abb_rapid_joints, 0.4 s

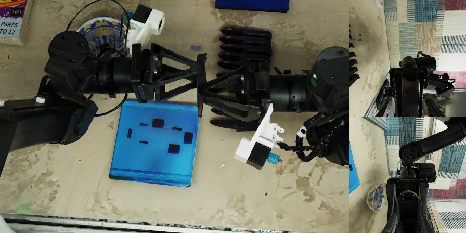R joints 25 97 32 65 -65 -92, 259 -18 181, 0 100 0, 0 0 100, 27. L joints -24 104 39 67 66 -90, 291 7 181, 0 -100 1, -2 1 100, 47. Camera 3 2 860, 31 4 -95, 1 -100 -4
T_ROB_R: MoveAbsJ [25.2,97.2,31.7,65.0,-65.4,-91.7], vmax, fine, tool0;
T_ROB_R: g_MoveTo 26.6;
T_ROB_L: MoveAbsJ [-24.0,104.2,39.3,66.9,66.0,-89.7], vmax, fine, tool0;
T_ROB_L: g_MoveTo 46.7;

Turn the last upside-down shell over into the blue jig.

T_ROB_R: MoveAbsJ [22.8,96.3,30.6,65.1,-67.6,-91.7], vmax, fine, tool0;
T_ROB_R: g_MoveTo 0.0;
T_ROB_L: MoveAbsJ [-21.5,103.3,37.9,67.6,68.3,-89.8], vmax, fine, tool0;
T_ROB_L: g_MoveTo 48.4;
